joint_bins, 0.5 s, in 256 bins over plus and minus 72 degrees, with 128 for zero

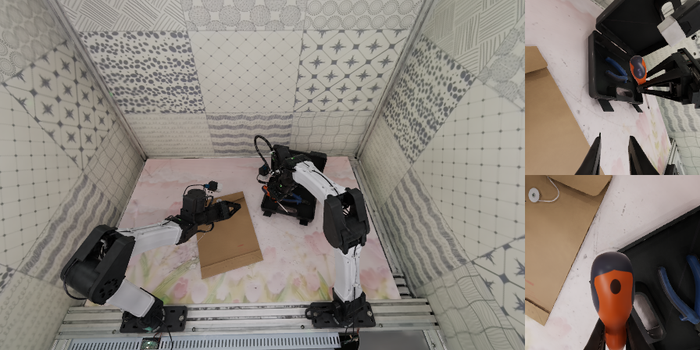R joints 23 116 99 -59 -13 -20, 397 -100 119, 11 30 -95, 69 -70 -15, 19. L joints -26 90 40 22 26 -40, 343 52 138, 50 -75 -42, -28 -60 75, 26. Camera -110 -42 874, 64 -1 -77, -2 -100 0

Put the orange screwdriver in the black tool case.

120 136 122 163 167 78 0 114 129 135 115 96 174 2
